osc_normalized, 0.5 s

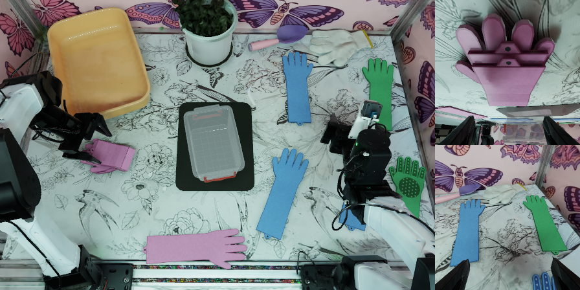R 365 -334 134, 90 -21 -38, -21 -98 4, 91. L 320 303 67, -12 -48 -87, 97 -24 0, 77. Camera 5 5 864, 38 0 -93, 0 -100 1

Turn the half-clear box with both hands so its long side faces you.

[-0.145, 0.204, -0.004, 0.022, 0.086, 0.068, -1.00, -0.048, -0.071, 0.052, 0.051, -0.040, -0.140, -0.65]
